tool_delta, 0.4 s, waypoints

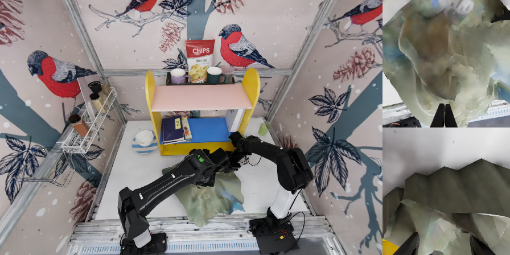R 198 829 440, -45 89 -10, 22 0 -98, 55. L 49 668 292, 3 97 26, 98 2 -19, 0. Camera 890, 0 74 67, 100 0 0

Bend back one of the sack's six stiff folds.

R523512519486510507501 L489502558501493503500
